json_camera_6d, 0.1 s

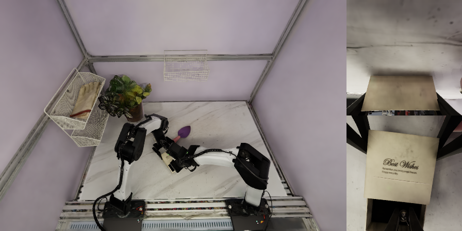R 20 276 871, -24 39 89, 74 -52 43, 12. L -39 233 918, 30 87 40, 81 -45 38, 78. Camera 888, 0 -63 -77
{"right": {"position": [0.020, 0.276, 0.871], "rotation": [-0.634, -0.755, 0.165, 0.736, -0.523, 0.430], "gripper": 0.012}, "left": {"position": [-0.039, 0.233, 0.918], "rotation": [-0.507, -0.207, 0.837, 0.808, -0.453, 0.377], "gripper": 0.078}}

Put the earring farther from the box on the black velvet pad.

{"right": {"position": [0.020, 0.278, 0.872], "rotation": [-0.632, -0.758, 0.163, 0.739, -0.526, 0.421], "gripper": 0.006}, "left": {"position": [-0.039, 0.233, 0.918], "rotation": [-0.507, -0.206, 0.837, 0.808, -0.451, 0.378], "gripper": 0.073}}
